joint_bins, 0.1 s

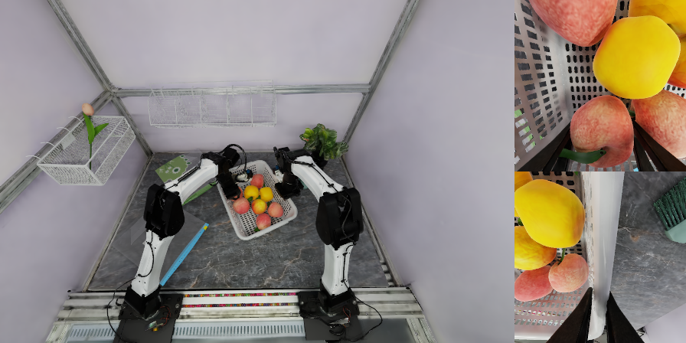R joints 17 116 101 -75 0 -8, 369 -193 100, -1 0 -100, 41 -91 -1, 19. L joints -29 136 122 -67 6 37, 427 44 59, 7 -19 -98, -92 -40 1, 65. Camera -52 -61 791, 64 -1 -77, -2 -100 0

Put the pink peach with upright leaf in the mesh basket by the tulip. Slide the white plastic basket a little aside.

128 128 128 128 128 128 40 129 123 140 117 128 127 170
